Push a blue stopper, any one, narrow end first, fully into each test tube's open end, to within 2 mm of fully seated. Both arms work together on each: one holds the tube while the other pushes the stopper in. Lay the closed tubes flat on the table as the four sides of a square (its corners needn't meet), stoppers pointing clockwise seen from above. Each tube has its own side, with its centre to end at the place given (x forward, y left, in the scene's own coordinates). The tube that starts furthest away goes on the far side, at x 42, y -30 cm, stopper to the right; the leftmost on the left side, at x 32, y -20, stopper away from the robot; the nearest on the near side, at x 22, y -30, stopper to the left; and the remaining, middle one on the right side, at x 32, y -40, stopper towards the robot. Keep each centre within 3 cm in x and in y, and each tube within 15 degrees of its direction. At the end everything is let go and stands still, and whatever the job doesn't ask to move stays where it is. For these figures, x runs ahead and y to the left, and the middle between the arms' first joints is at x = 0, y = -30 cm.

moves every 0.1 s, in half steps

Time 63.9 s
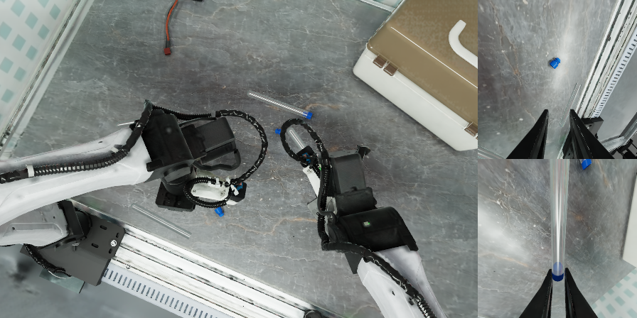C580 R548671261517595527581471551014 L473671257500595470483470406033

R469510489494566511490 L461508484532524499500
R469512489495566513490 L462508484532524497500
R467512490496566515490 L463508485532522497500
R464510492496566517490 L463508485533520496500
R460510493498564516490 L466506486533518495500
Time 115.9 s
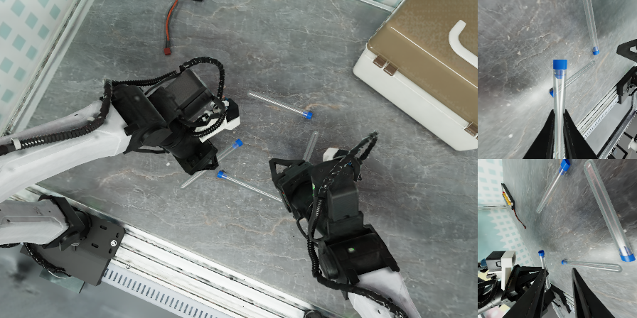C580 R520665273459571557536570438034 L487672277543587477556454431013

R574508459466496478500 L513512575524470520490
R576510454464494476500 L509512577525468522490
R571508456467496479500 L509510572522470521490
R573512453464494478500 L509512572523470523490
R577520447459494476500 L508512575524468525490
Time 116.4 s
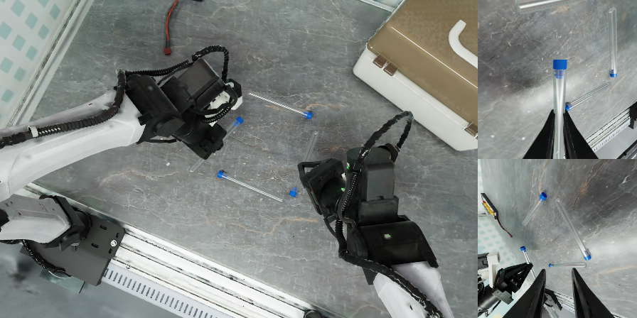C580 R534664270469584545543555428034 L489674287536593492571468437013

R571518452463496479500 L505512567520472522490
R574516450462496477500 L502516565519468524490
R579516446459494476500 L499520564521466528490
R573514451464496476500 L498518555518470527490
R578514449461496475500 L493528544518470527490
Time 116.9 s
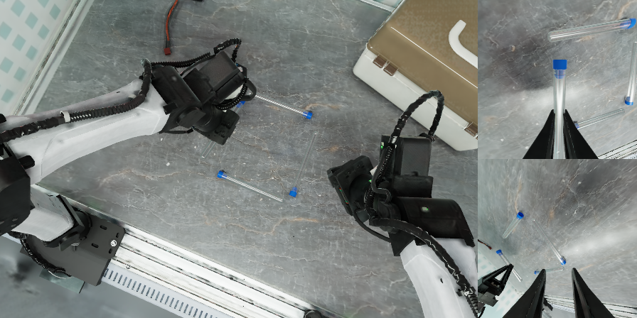C580 R548665267479593529548536420034 L492677297525597505582481447013

R577512445461496475500 L488536533516470528490
R576510450462496477500 L488538527516470528490
R568508451464496478500 L491534524514474522490
R555506450468496481500 L491526524514478518490
R547504453471496484500 L491520525513482514490
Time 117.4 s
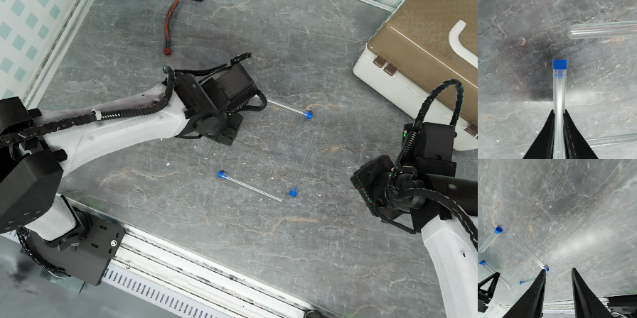C580 R560667264490598515552518416034 L490683298513599511590493457013

R542502456472498486500 L495518524512486512490
R535502461476498489500 L498516520511488510490
R528500464478498490500 L500510520513490510490
R526500465481498491500 L500508520512492508490
R524500466481500491500 L501508522511494506490
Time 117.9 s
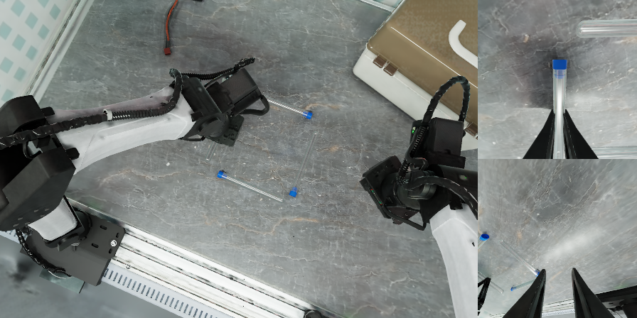C580 R565667262496600508553509416034 L490686298510599513592496460013

R525500467482500493500 L498510520509494507490
R525500467482500493500 L497512519509494507490
R519498468482500495500 L495510518508494508490
R513498470485500496500 L495508518508494508490
R507498471486500497500 L495508518508496508490
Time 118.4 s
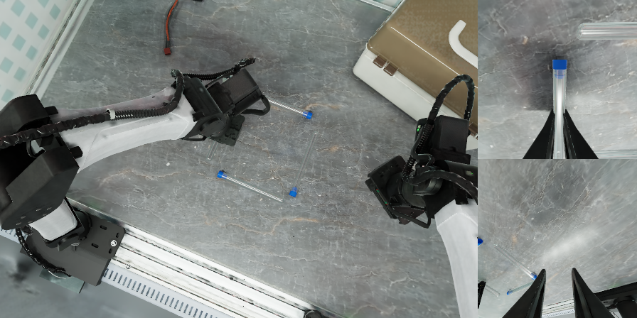C580 R568667261498600505553505416034 L491687298510599513592496461013

R505498472486500497500 L495506518508496508490
R506498473488500497500 L495506518508496508490
R506498473488500497500 L496504515507496506490
R505498476488500498500 L498500510506496504490
R504498483493500499500 L498500505
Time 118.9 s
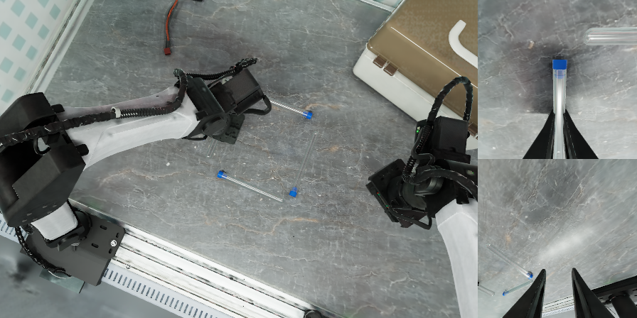C580 R569667259499600501553501416034 L490688300507598516593500462013

R502498490
R500500496
hold
hold
hold
L499500498500502500518
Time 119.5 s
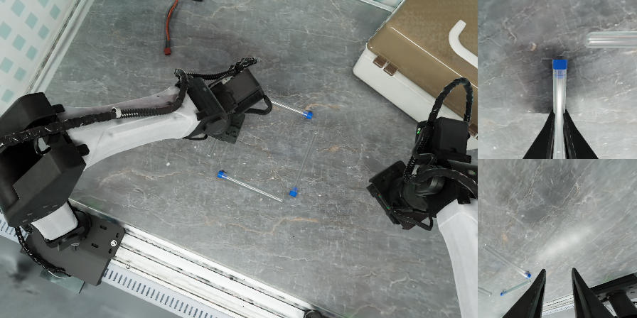C580 R569667258500600499554499416034 L490687301506598517593501463014

L499500498500502500517
L499500498500502500514
hold
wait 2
L499486498
L499474498
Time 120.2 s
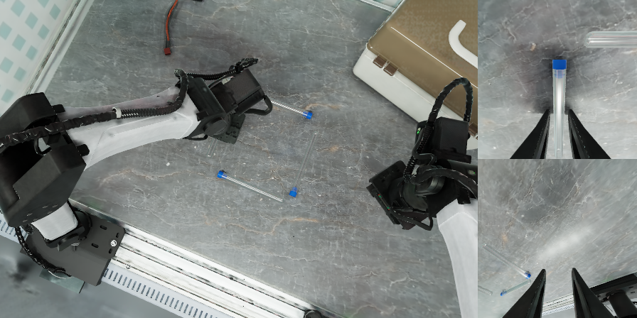C580 R569667258500600499554499416034 L490687301506598517593501463029

L499438498
L500404500
L486384502
L466380502
L431414502
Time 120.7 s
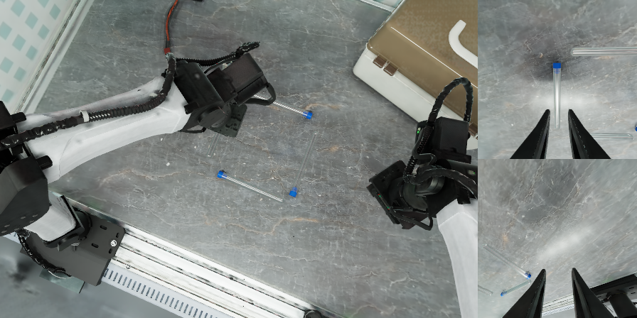C580 R569667258500600499554500416034 L490672301508598519592499462029

L408448505
L405474506495500504500
L402490501493502505500
L407494501494504502500
L409494500496504500500
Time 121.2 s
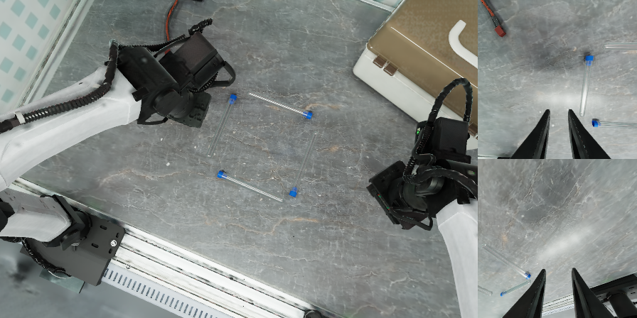C580 R569667258500600499554500416034 L472668304505598518593502464029

L435492500497506497500
L447492499498506496500
L454494498498508496500
L451494497498506496500
L457492501499504494500
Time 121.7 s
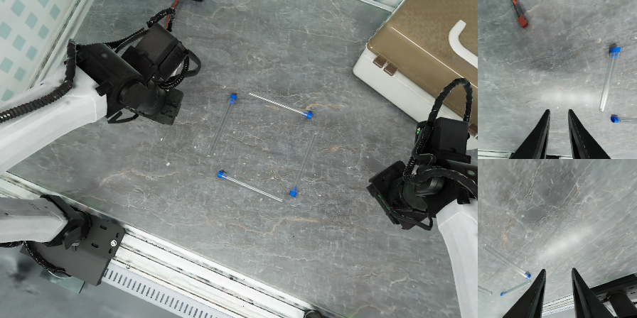C580 R569667258500600499554500416034 L460668305504598517593503464029

L467490499499504494500
L475494498499504494500
L480494498499504494500
L481496497499504494500
L481494497499502494500
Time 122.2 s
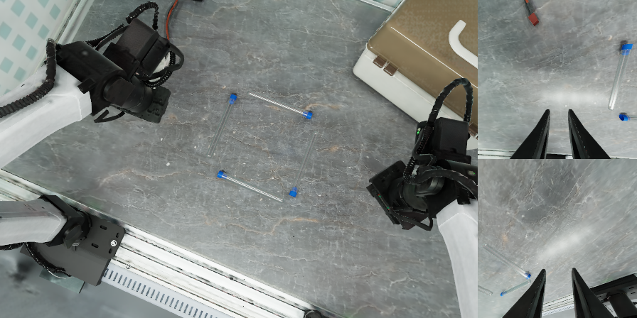C580 R569667258500600499554500416034 L455668306504598517593503463029

L481494497
L484492498
L490494498
L494494496
L498494494
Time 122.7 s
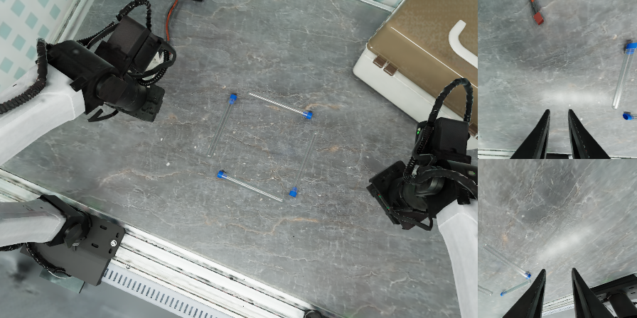C580 R569667258500600499554500416034 L453667307504598517593502463029

L498494494
L498494494
L498494494
L498494496
L501498497
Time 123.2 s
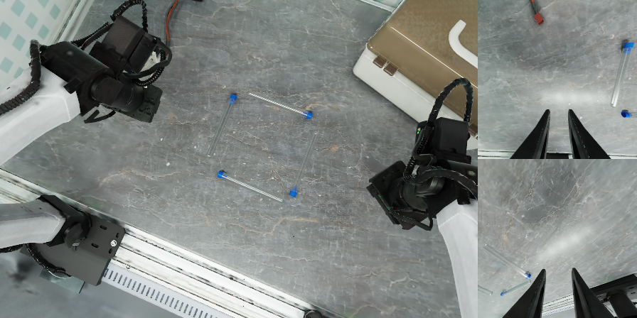C580 R569667258500600499554500416034 L453667306506598517593500462029

hold
hold
hold
hold
hold
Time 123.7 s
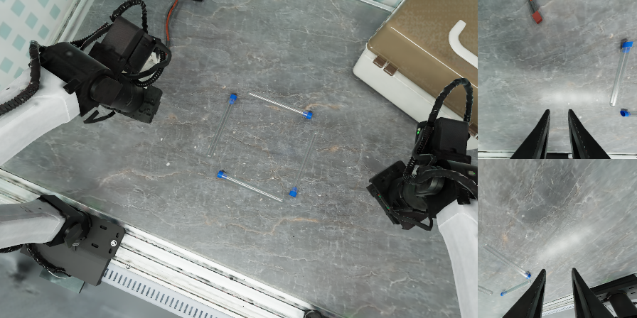C580 R569667258500600499554500416034 L453667306507598517593500462029

hold
hold
hold
hold
hold
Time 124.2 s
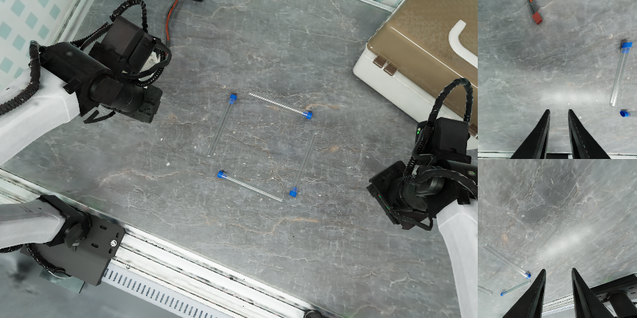C580 R569667258500600499554500416034 L453667306507598517593500462029

hold
hold
hold
hold
hold
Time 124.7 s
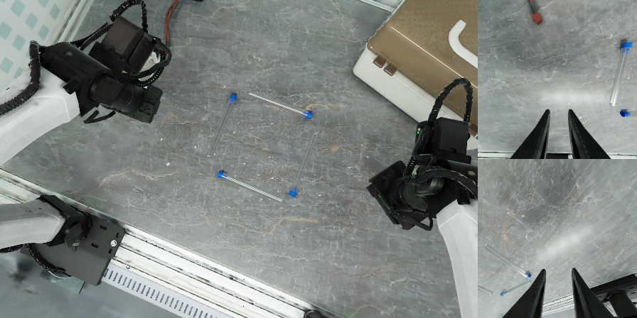C580 R569667258500600499554500416034 L453667306507598517593500462029

done
